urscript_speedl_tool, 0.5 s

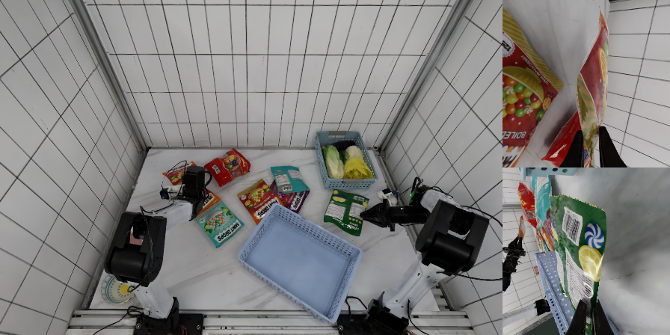R 404 811 459, -75 59 29, 53 81 -26, 8. L -229 774 599, -27 50 83, -15 -87 47, 11. Camera 890, 0 76 65, 100 0 0

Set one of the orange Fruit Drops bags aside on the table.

speedl(in_tool([0.000, 0.001, 0.000, 0.01, -0.01, -0.01]), a=5) # right
rq_move(255) # right
speedl(in_tool([0.000, -0.001, 0.000, 0.00, 0.00, 0.00]), a=5) # left
rq_move(255) # left
